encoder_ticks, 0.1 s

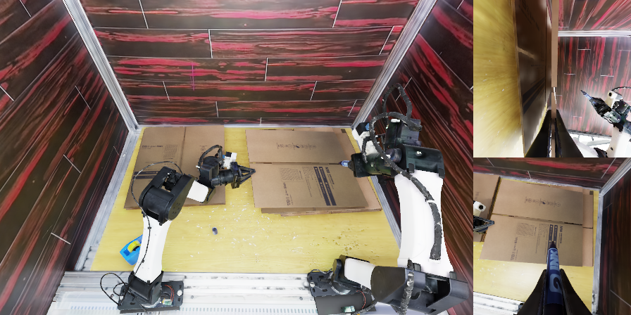R joints -17 69 84 -71 -13 -19, 277 -346 291, 57 6 -82, 9 -100 0, 18. L joints -29 129 62 57 48 -83, 398 -54 96, 22 -97 -11, 3 -11 99, 6. Camera -120 35 874, 61 -3 -79, -6 -100 -1
1850,2835,3001,1236,1904,1836,18,1720,3514,2758,2702,2596,1100,6

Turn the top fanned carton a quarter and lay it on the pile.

1850,2835,3001,1236,1904,1836,0,1740,3322,2583,2716,2481,1079,0
